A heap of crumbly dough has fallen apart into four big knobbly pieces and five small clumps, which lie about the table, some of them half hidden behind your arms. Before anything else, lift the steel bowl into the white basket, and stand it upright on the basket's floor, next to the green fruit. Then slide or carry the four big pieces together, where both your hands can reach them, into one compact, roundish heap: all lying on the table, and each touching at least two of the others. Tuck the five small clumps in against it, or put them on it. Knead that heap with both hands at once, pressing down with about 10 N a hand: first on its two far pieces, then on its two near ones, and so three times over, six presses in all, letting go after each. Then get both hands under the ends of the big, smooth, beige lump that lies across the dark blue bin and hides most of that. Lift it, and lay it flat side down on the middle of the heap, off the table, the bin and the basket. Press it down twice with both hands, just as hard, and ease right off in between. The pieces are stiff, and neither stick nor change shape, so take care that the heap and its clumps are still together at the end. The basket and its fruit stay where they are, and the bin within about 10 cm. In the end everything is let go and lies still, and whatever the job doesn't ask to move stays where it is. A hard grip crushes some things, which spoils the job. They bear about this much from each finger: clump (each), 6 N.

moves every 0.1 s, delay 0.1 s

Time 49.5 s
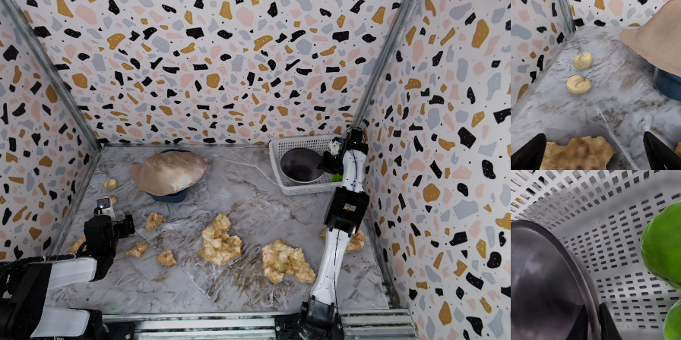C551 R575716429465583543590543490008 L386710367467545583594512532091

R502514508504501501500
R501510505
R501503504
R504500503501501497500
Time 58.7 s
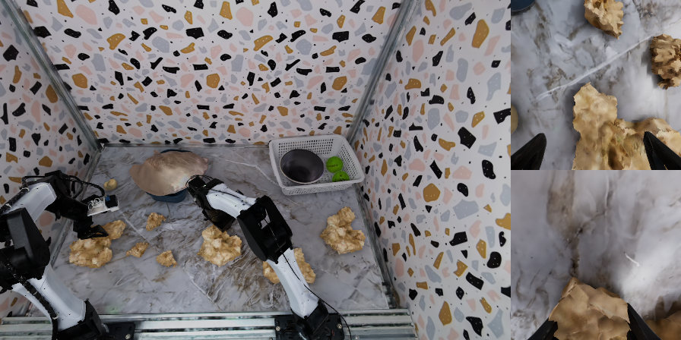C551 R478729369512598515575501434051 L381714359534593515537501407091

R499499501500500500460
R499499501500500500460
R499486500
R499473500
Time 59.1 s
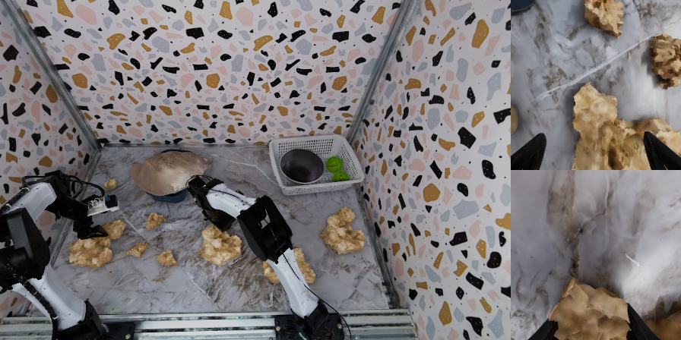C551 R478729369513598515575501434051 L381714359534593515537501407091

R496457497500497501490
R493443493500494502490
R479449482500482502490
R467458472499470501490
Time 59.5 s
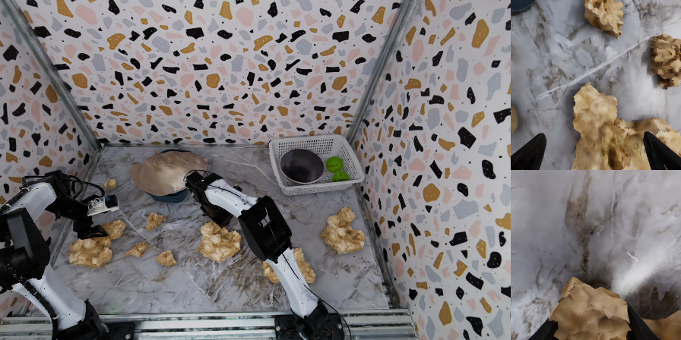C551 R476722371513598516578500437051 L381714359534593515537501407091

R452466462499459502490
R443468459499453503490
R444471464499453504490
R448475468499455503490
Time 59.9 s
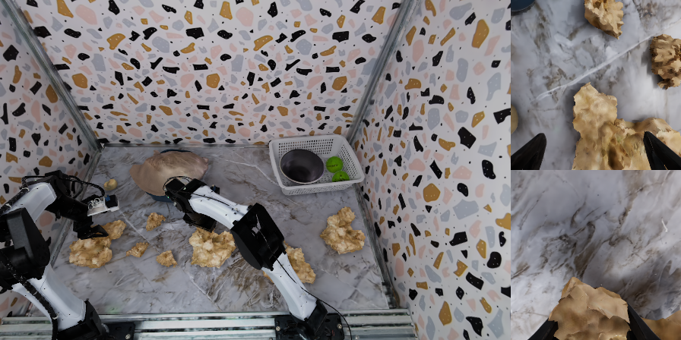C551 R460717359505598520597500476050 L381714359534593515537501407091

R461482475498464502490
R472489480497472501490
R487491486497483500490
R494489490497490501490
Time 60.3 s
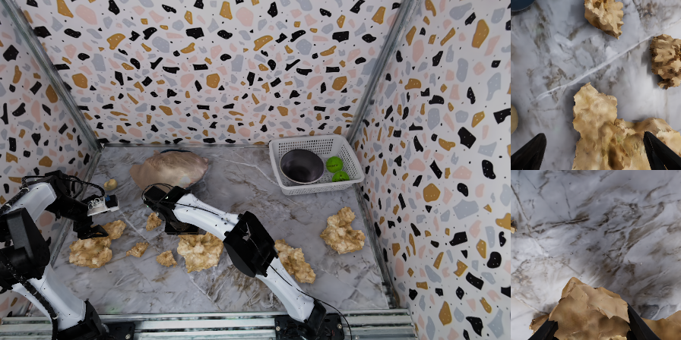C551 R450716354499598520600500508050 L381714359534593515537501407091

R497487494498495502490
R497486495498497503490
R496486495499498503490
R496486495499499503490
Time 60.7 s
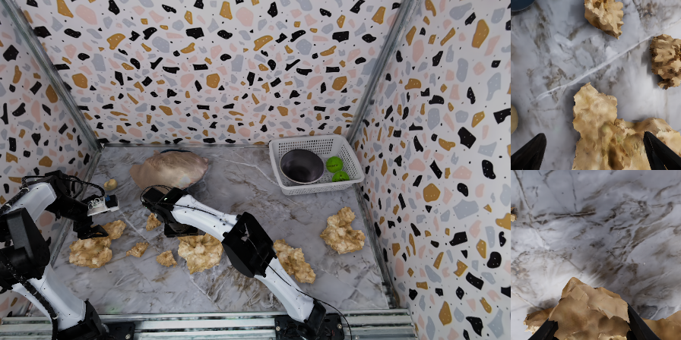C551 R450716353499598519599499511050 L381714359534593515537501407091

R497487496499499503490
R498489498
R499491499
R499491499
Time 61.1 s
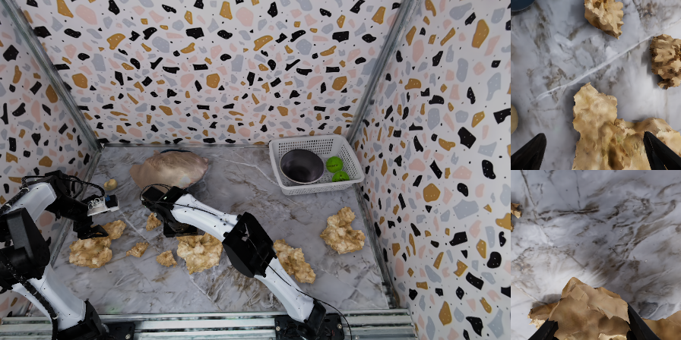C551 R450715352498598517599500512050 L381714359534593515537501407091

R499492500
R499492501
R499492501
R499493501
R499494501
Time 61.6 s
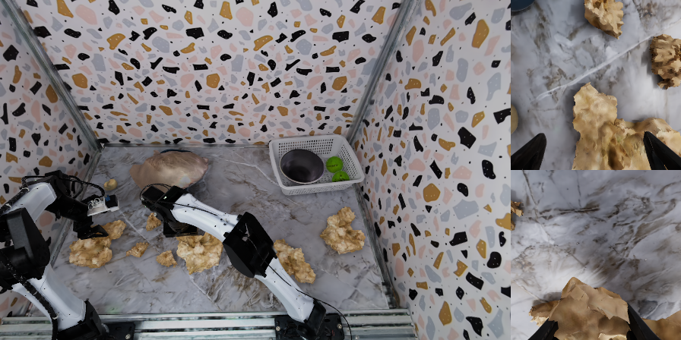C551 R450714352497598517599501512050 L381714359534593515537501407091

R500496501
hold
hold
hold
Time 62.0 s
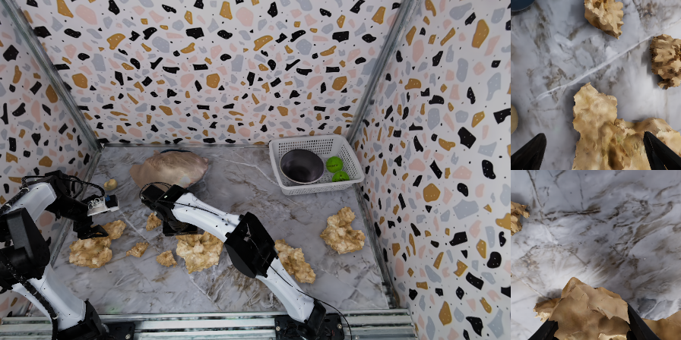C551 R450712352496598518599502512050 L381714359534593515537501407091

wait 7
R500510500 L503512501
R500519500501500500490 L506523502
R500529500 L508534503
R500534500502501500490 L509538507
R498533502503501500490 L506531510
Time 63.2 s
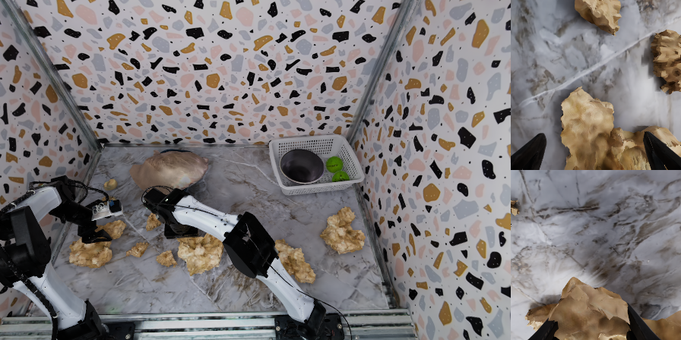C551 R451719351497598517599501512050 L384723357535593512536498407091

R496533503504501501490 L503523512503499502500
R496529503504501501490 L499511511504499502500
R498528501 L499505509503499502500
R498521501 L498502506
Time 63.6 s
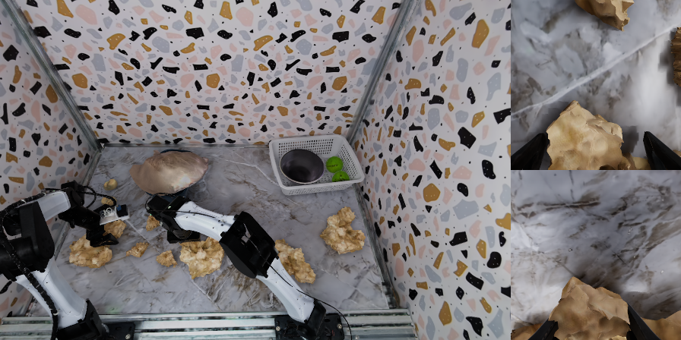C551 R450726352496598520599502512050 L385728359534593513536500407091

R499516500 L499501504
R500513500 L500501503
R502514499 L500501502
R503514498500501497490 L500501502500500500460
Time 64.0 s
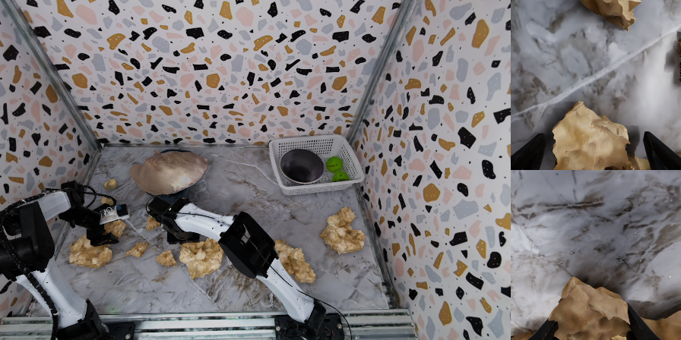C551 R449726352494598521599503512050 L385728360534593515537501407091

R504514498500501497490 L499501501500500500460
R503513498500501497490 L499501501500500500460
R503512498499501497490 L500500499500500500460
R502510499 L500500499499500500460
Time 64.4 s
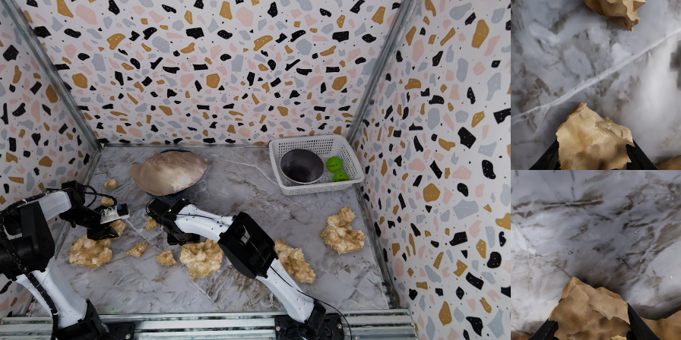C551 R450728352495598521599502512050 L385729360534593515537502407050

R502508500 L500500499499500500460
R501506500 L500500499499500500460
R501505500499501499531
R501505500499500499531
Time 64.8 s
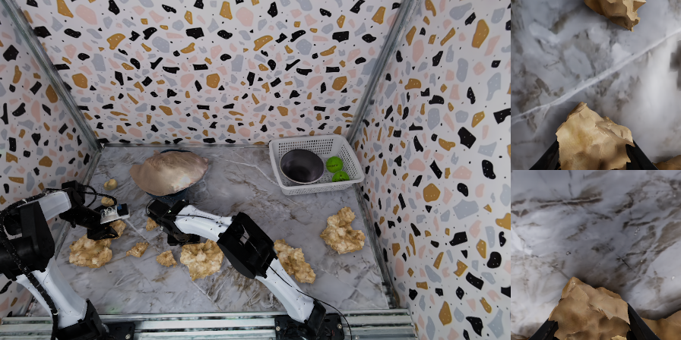C551 R450729352496598521599501512053 L385729360534593515537502407050

R501504500500500499526
hold
R499499501
R498499501
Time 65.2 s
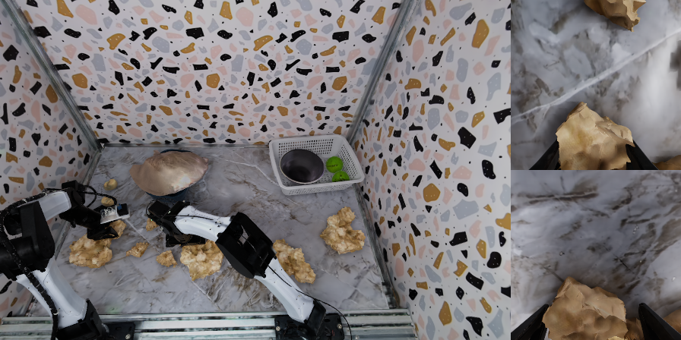C551 R451730352498598521599499512080 L385729360534593515537502407050

R498487499 L500487499
R498475498 L500473499
R502462495 L504457500
R506453492 L507443504502499501490
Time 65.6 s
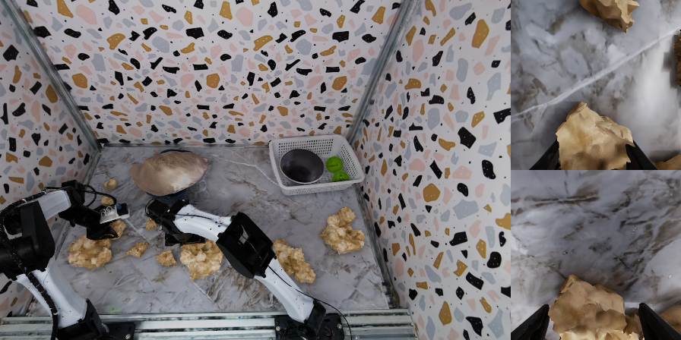C551 R450727352498598521599500512080 L385726359535593511537497407050

R531456485500498502500 L527435512504498502490
R553458481501497503500 L544430516505497502490
R574464477501496503510 L564435521505495501490
R577469480501494504510 L573442523504493500490
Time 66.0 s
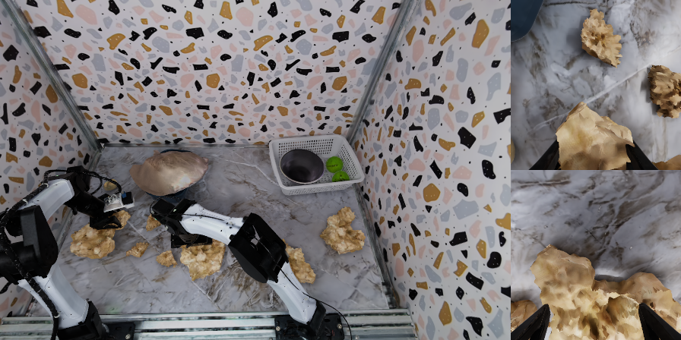C551 R466718344501598519599496513084 L398711365534593512534500406050

R575477482502493505506 L575454526503490499490
R575483480501491505500 L575461529503488499490
R574488478501490505500 L575470533504487499490
R575492478501490505500 L576480535503487499490
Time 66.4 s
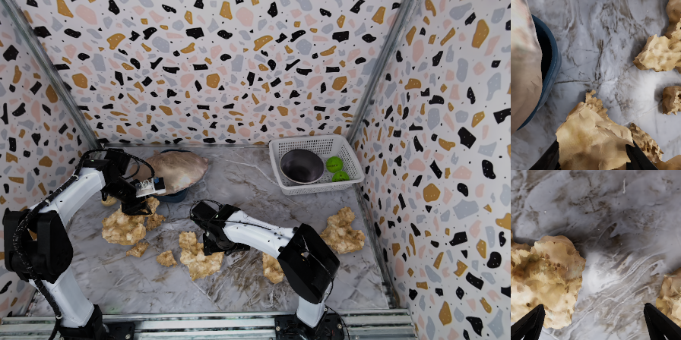C551 R494712338500598519599497515090 L426701372533593513536500407050

R575496477501489504500 L576490536503487499490
R576500475500488504500 L577493539504486499490
R576504474500487503500 L576497541506487498490
R577508471499486502500 L577499543507487497490
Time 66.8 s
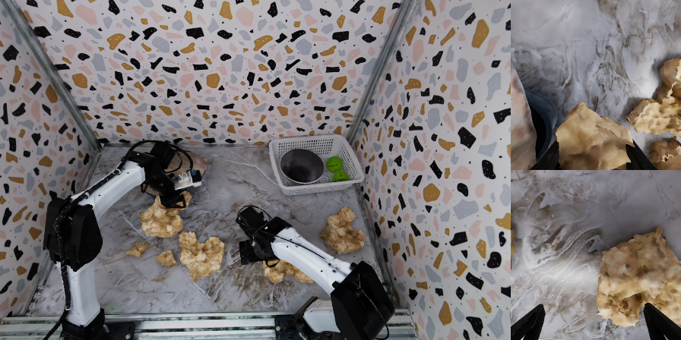C551 R522711331497598521599500517090 L453704380530595511541498409050

R573511470498485501500 L571506540506488496490
R568512469497483500500 L566509538506489496490
R549511473497482501500 L549506531506490496490
R532510478497480502500 L536499525506492496490
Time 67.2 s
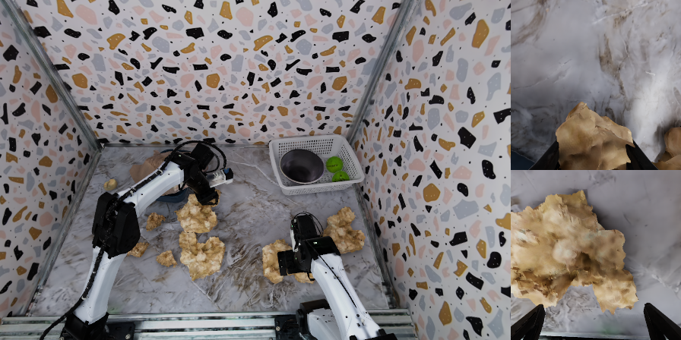C551 R549714324499598521599498514090 L476715388529595513547498412050

R509507486498480503500 L519487518507494496490
R497505492499483503500 L509478517508495496490
R490504495500487504500 L503474516508496496490
R490504495500491504500 L504474516508497495490
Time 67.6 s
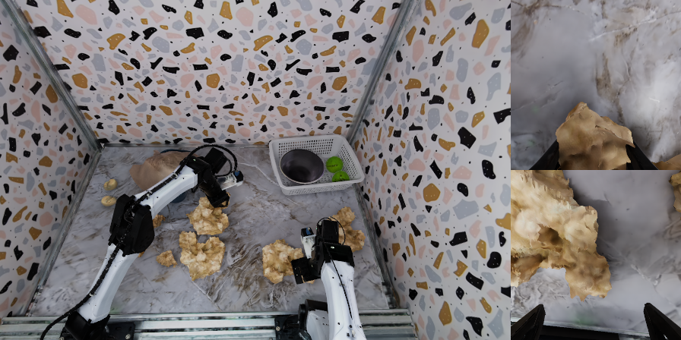C551 R553714322498598519597497526090 L479718389527595513550498413050

R491504495500494504500 L505474515508498495490
R492504496500495504500 L505476514508498495490
R493503497500497503500 L504478513507499495490
R495501498501498502500 L503480511506499496490
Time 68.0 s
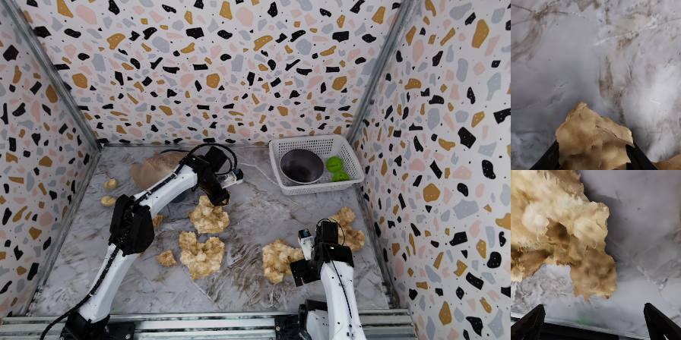C551 R552715321494598518595500530090 L480717391528595516551499414050

R497500499 L502482509505499496490
L501485507504499497490
L500488503503500498490
L501489500
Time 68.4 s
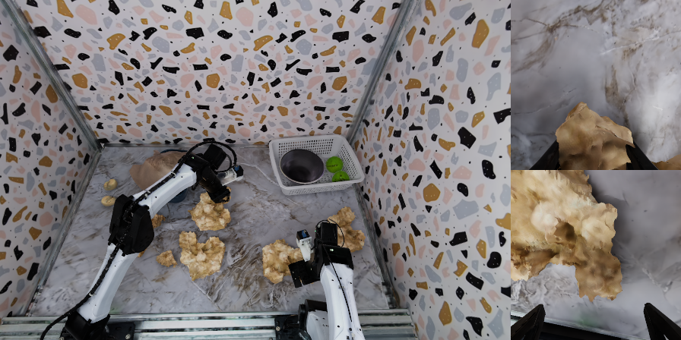C551 R551715321493598519595501532090 L480715393530594519552501415050

L501490499
L501493499
L501499498
L500504498
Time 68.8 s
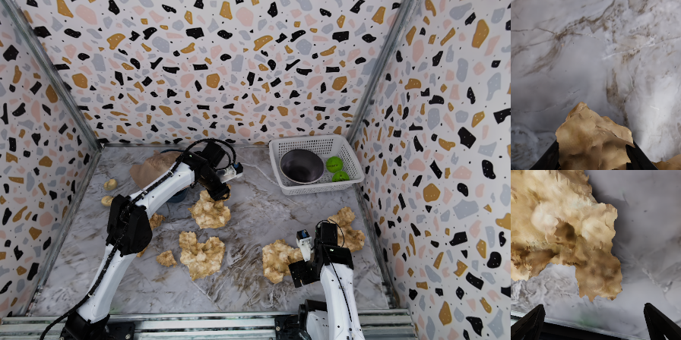C551 R551715321493598519595501532090 L481711393531593521552502415050

L500506498
L500506498
L500505498
L500505498
L501504499
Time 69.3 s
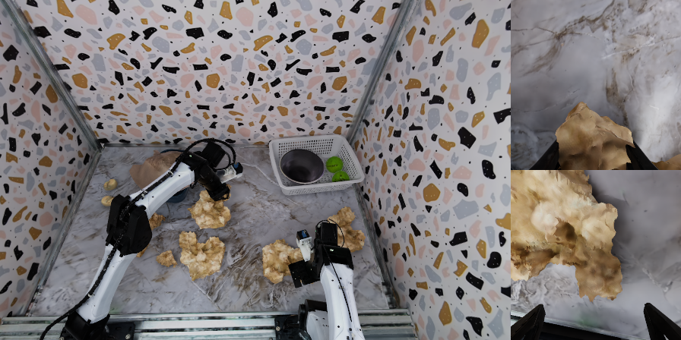C551 R551715321493598519595501532090 L480711393531593521552502415050

L501503499
L501502499
hold
R501512502 L500513500498500501490
R501523504 L500523500497500502490
R501532507 L500535501495499503490
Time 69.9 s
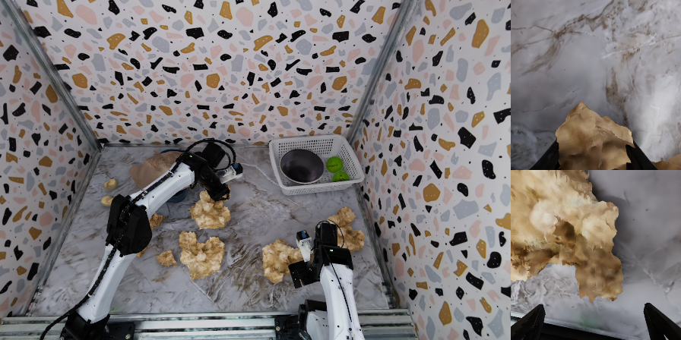C551 R551719320493598517595501532090 L481712393531593521552502415050

R501533512 L499548501493499504490
R501526516505500499500 L499556497492499505490
R501518518506500499500 L499557494491499505490
R502507518507500499500 L500542487494499503490
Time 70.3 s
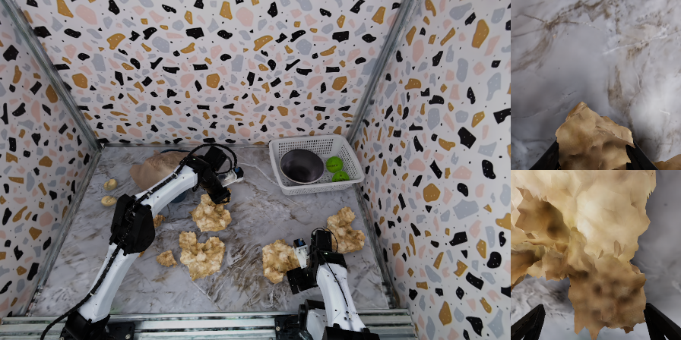C551 R550729319492599513595503533090 L480721393528594517552500415050

R502502515506501499500 L501530481496499502490
R502499511505501499500 L502520477497498502490
R502499507503501500500 L505502478
R501499505 L506502481
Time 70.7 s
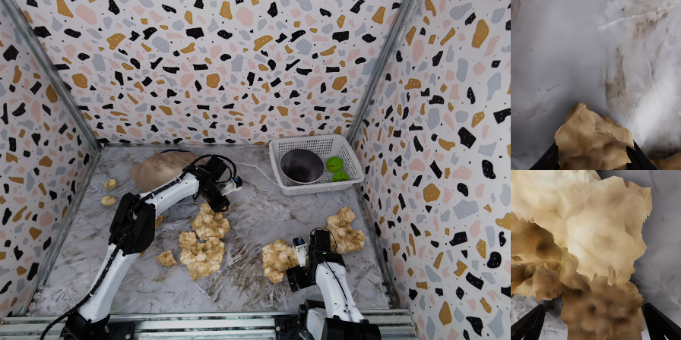C551 R551730322493598517595501533090 L480729389527595515552499415050

R501499504 L504502487
R501499504502500500460 L502503488496499499490
R501500503501501500460 L502504484495500499490
R500500502501500500460 L502504484494500499490
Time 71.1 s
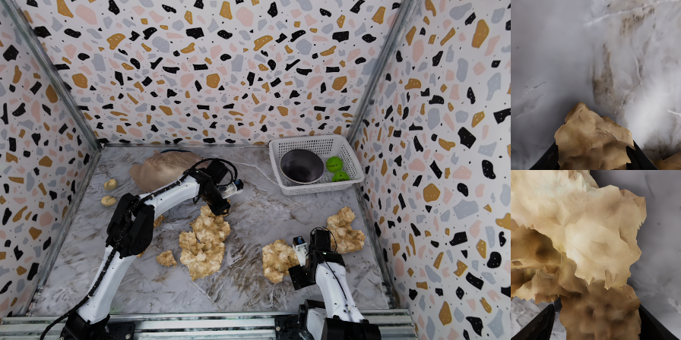C551 R551730323494598518595500532051 L480728387527595517552501415050

R498500500500500501460 L502505484494500500490
R498500500500500501460 L502506484493500500490
R498500500500500501460 L502506484493500500490
R498500500500500501460 L502506484493500500532
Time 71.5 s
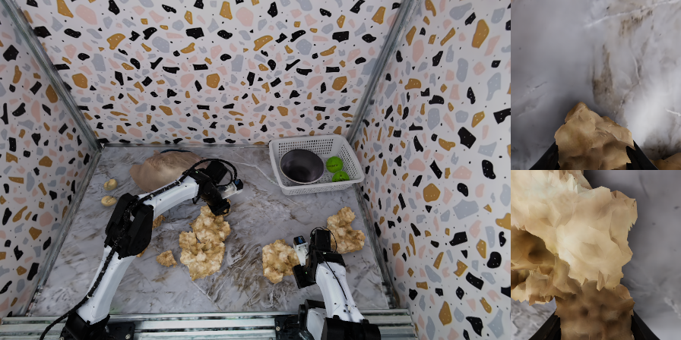C551 R551730323494598518595500532050 L480728387527595517552501415050

L502506484493500500532
L502505485494500500527
L499506493
L496506499
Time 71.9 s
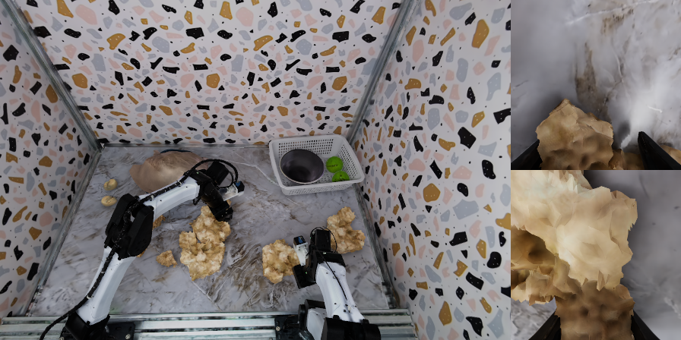C551 R551730323494598518595500532050 L482728384529595513552496415080

L496506499
L496506499
R498486503501500502490 L496506499
R497472506503500502490 L496506499
R492456514504499503490 L496505499
R489443526508498503490 L497504499
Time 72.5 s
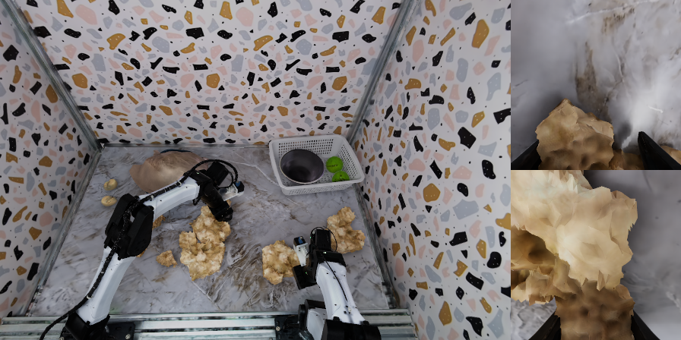C551 R551727321493599516595501532050 L481728384529595513552496415080

R476452550509497503490 L494492503500500501500
R465467565507497503490 L491480506501499501500
R457481577505497503490 L484468507502499502500
R456485587508499502490 L479456507503499502500
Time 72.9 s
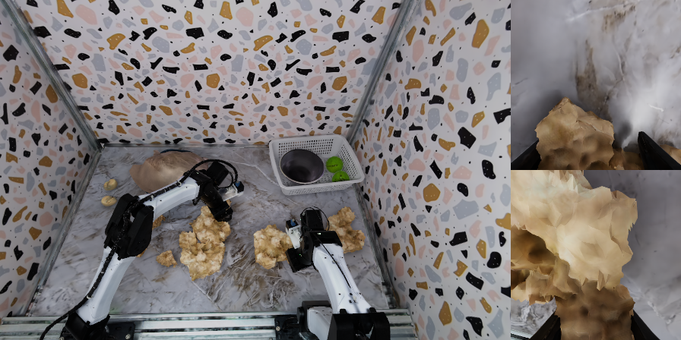C551 R541718334490599512592504540050 L480727383527595512552495415080

R458479594513500502490 L458457496504501504500
R458474598517500503490 L441462487505503506500
R467476582516501502490 L424473476504505509487
R476479564513501501490 L419482474504507511487
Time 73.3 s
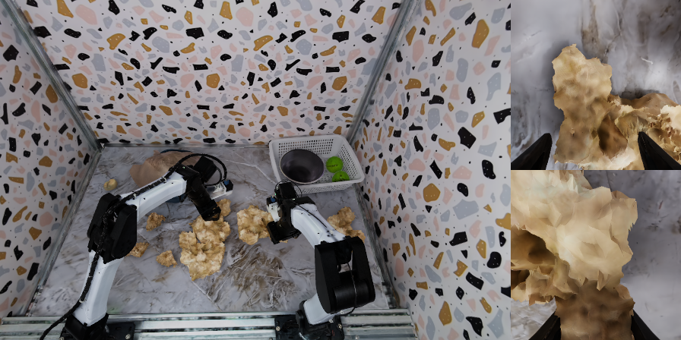C551 R527717358487598516591505542050 L464718375522597508552495415074

R488482540510501500490 L419489470503508512493
R496484527509501500490 L421492467503509512500
R500484520509501500490 L423493463502510512500
R501484519509500500490 L424494461502511512500
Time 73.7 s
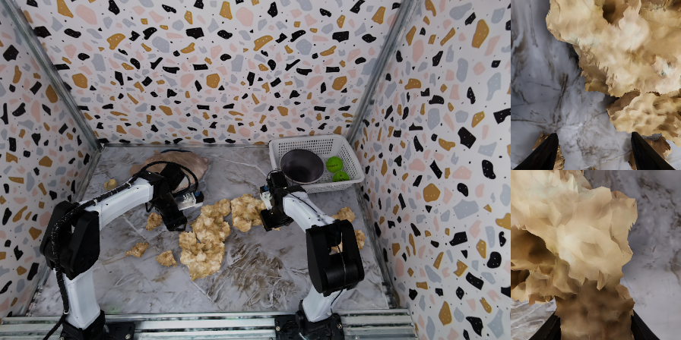C551 R524717363487598517591505542050 L437716360511599503549497413068

R501484519509500500490 L428495461501511511500
R501484519509500500490 L431497460500511511500
R500484519509500500490 L445498470500510510500
R499485517508500500490 L458499479501509508500
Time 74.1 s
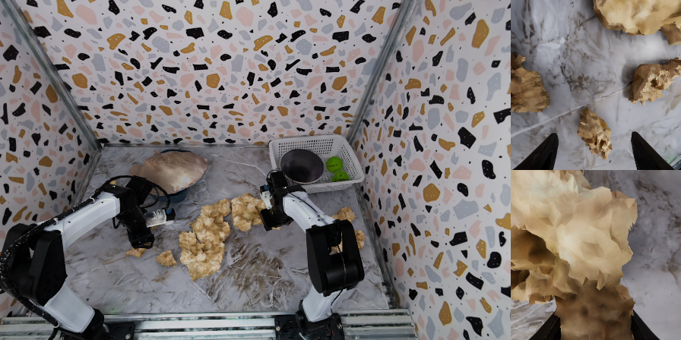C551 R524716365487597519591504542050 L416715344502600499544498410068

R499489512506499500490 L476499493502508506500
R500493506504499500490 L486499501502506504500
R500496502 L493498507503504503500
R500497500 L494498508503503502500
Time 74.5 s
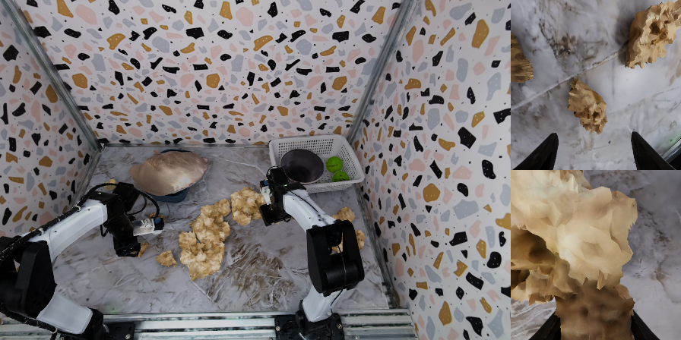C551 R524714368487596523591502542049 L411716340499600498539499408068

R500498500 L494498508503502502500
L495498507502501502500
L496498507502501502500
L498498507
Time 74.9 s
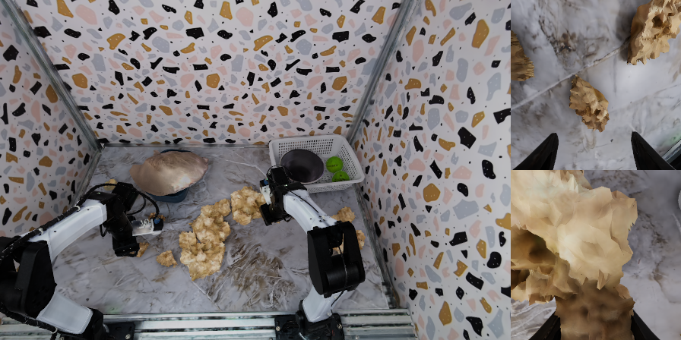C551 R524713368487596524590501543049 L410716340498600498538499407068

L499498507
L500498506
L500499504
L501501502
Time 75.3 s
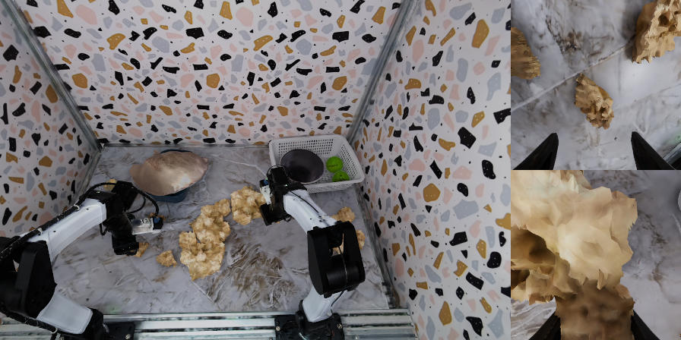C551 R524713368487596525590501543049 L410715342497600500537502407068

hold
hold
R501511496498501500490
R502522494
R504534491496501499490
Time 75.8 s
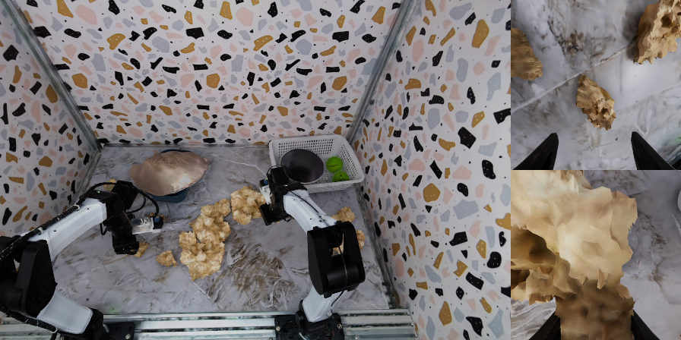C551 R524714368487596525590501543049 L410715342497600500537501407068

R505542489494501499490
R501542491494501499490
R498541493495501499490
R490531494496501499490
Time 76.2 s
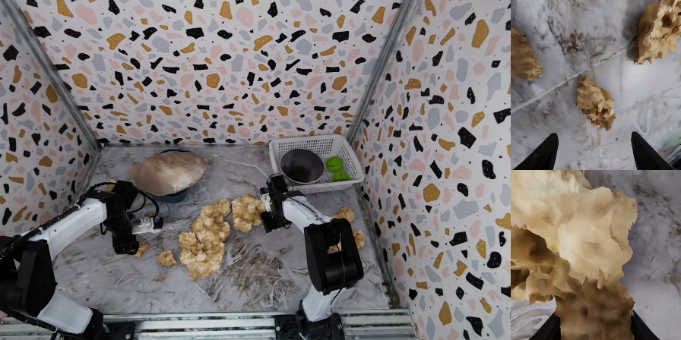C551 R525724365488597522590502543049 L410715342497600500537501407068

R483522494497501499490
R478515495
R477513494497502500490
R488513495496503499490
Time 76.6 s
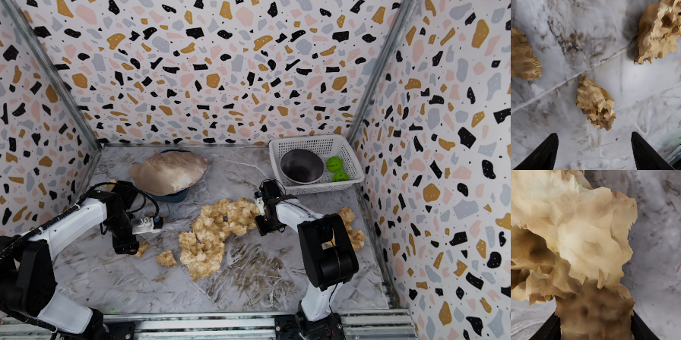C551 R519726365487597522590501544049 L410715342497600500537501407068

R494513496496504499490
R494513496495502499490
R493514497493500499490
R493514497493500499490
